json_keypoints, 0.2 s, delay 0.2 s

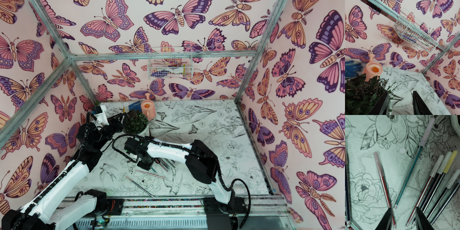R 196 83 78, 13 11 -99, 92 -39 8, 35. L 344 187 317, 90 -43 -4, -35 -77 54, 33. Camera -119 -64 864, 64 1 -77, -1 -100 -2
{"right": {"points": [180.4, 70.8, 196.7, 171.4, 94.1, 76.2, 221.4, 72.7, 80.6]}, "left": {"points": [235.7, 239.2, 321.3, 334.6, 166.8, 331.4, 353.1, 207.7, 302.8]}}

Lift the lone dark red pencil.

{"right": {"points": [169.5, 96.0, 180.0, 146.9, 106.7, 59.5, 198.6, 91.1, 60.6]}, "left": {"points": [235.7, 239.2, 321.3, 334.7, 167.2, 331.1, 352.9, 207.3, 303.0]}}
